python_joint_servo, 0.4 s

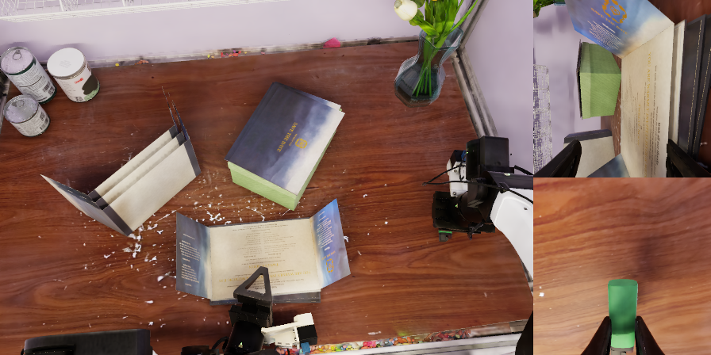R joints -7 92 57 -44 0 -1, 310 -340 57, 20 -2 -98, -10 -99 0, 23. L joints -83 104 24 42 -63 49, 182 17 53, 92 -26 -29, -31 -3 -95, 77. Camera 9 -6 874, 43 2 -90, 1 -100 -2
right.servo_j([-0.116, 1.601, 1.001, -0.770, -0.005, -0.018])
right.gripper.move(0.023)
left.servo_j([-1.447, 1.819, 0.421, 0.742, -1.102, 0.864])
left.gripper.move(0.077)

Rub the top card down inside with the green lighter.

right.servo_j([0.012, 1.469, 1.050, -0.952, -0.011, -0.013])
right.gripper.move(0.000)
left.servo_j([-1.491, 1.787, 0.426, 0.651, -1.126, 0.810])
left.gripper.move(0.078)
